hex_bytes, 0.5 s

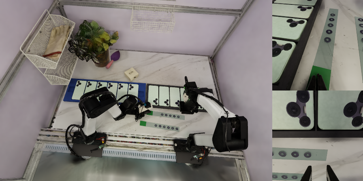R 328 862 332, 0 100 -1, 100 0 -7, 21. L 106 906 348, 87 48 10, 11 2 -99, 2. Camera 919, 2 87 49, 100 -2 0

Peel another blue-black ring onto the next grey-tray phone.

7A877A9218087DE80AC918037FA80081C7FB811FB0
